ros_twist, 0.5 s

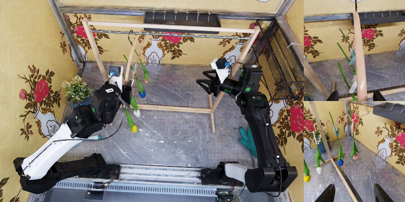R 328 -154 383, 55 79 -26, 82 -57 -1, 53. L 253 165 427, 95 -16 -26, -17 -99 0, 45. Camera -175 40 981, 53 2 -85, 5 -100 1

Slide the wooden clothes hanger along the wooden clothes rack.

right_twist: {linear: {x: 0.000, y: 0.000, z: 0.000}, angular: {x: 0.00, y: 0.00, z: 0.00}}
right_gripper: {position: 0.054}
left_twist: {linear: {x: -0.073, y: 0.009, z: 0.018}, angular: {x: 0.00, y: 0.01, z: -0.02}}
left_gripper: {position: 0.045}
